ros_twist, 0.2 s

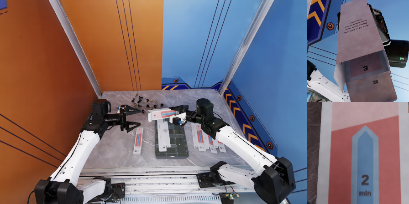R 299 -87 282, 53 81 -26, 55 -9 83, 48. L 253 91 323, 8 -98 -16, 30 -13 95, 79. Camera -123 35 847, 67 -4 -74, -10 -99 -3

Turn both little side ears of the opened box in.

right_twist: {linear: {x: 0.001, y: 0.001, z: 0.002}, angular: {x: 0.00, y: 0.00, z: 0.00}}
right_gripper: {position: 0.036}
left_twist: {linear: {x: 0.015, y: -0.071, z: -0.011}, angular: {x: -0.06, y: 0.60, z: 0.18}}
left_gripper: {position: 0.079}
